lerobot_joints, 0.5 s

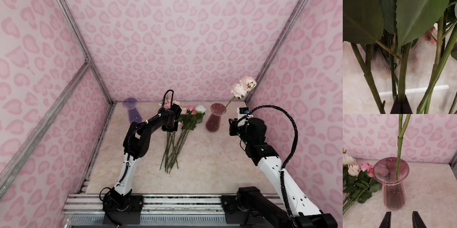R joints 5 55 44 -11 0 0, 346 -278 270, 93 7 -37, 8 -100 -1, 25. L joints -31 131 107 -53 -5 -22, 435 63 45, 23 -2 -97, -14 -99 -1, 2. Camera -117 43 885, 64 1 -77, 0 -100 -2
{"right_j1.pos": 4.8, "right_j2.pos": 54.7, "right_j3.pos": 44.0, "right_j4.pos": -10.7, "right_j5.pos": -0.1, "right_j6.pos": 0.4, "right_grip.pos": 26, "left_j1.pos": -31.3, "left_j2.pos": 131.5, "left_j3.pos": 107.2, "left_j4.pos": -52.8, "left_j5.pos": -5.4, "left_j6.pos": -22.3, "left_grip.pos": 3}

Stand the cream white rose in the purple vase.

{"right_j1.pos": 4.8, "right_j2.pos": 54.7, "right_j3.pos": 44.0, "right_j4.pos": -10.7, "right_j5.pos": -0.1, "right_j6.pos": 0.4, "right_grip.pos": 28, "left_j1.pos": -34.6, "left_j2.pos": 110.6, "left_j3.pos": 104.9, "left_j4.pos": -49.2, "left_j5.pos": -17.1, "left_j6.pos": -22.5, "left_grip.pos": 0}
